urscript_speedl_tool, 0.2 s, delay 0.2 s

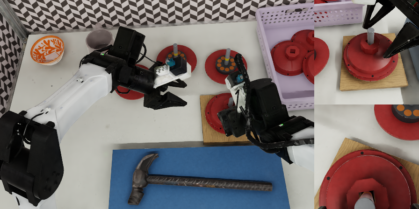R 130 758 374, -27 74 61, 91 0 41, 76. L -6 699 396, 81 58 -4, -4 -1 -100, 51. Camera 847, -8 88 47, 100 10 0

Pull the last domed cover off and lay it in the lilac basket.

speedl(in_tool([-0.002, 0.002, 0.030, 0.00, 0.00, 0.00]), a=5) # right
rq_move(48) # right
speedl(in_tool([-0.007, 0.000, 0.005, -0.03, -0.01, -0.02]), a=5) # left
rq_move(117) # left
